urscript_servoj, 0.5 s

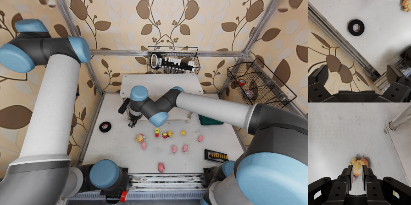R joints -134 -84 108 -125 -85 -23, 269 197 216, 7 19 -98, 94 -35 0, 15. L joints -173 -108 93 -74 -90 50, 322 483 439, -1 0 -100, -68 -73 1, 85. Camera -132 81 880, 65 -1 -76, 0 -100 1
servoj([-2.3400, -1.4589, 1.8766, -2.1744, -1.4883, -0.3967]) # right
rq_move(210) # right
servoj([-3.0149, -1.8924, 1.6180, -1.2868, -1.5699, 0.8802]) # left
rq_move(0) # left

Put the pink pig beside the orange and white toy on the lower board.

servoj([-2.3399, -1.4589, 1.8753, -2.1725, -1.4885, -0.3967]) # right
rq_move(45) # right
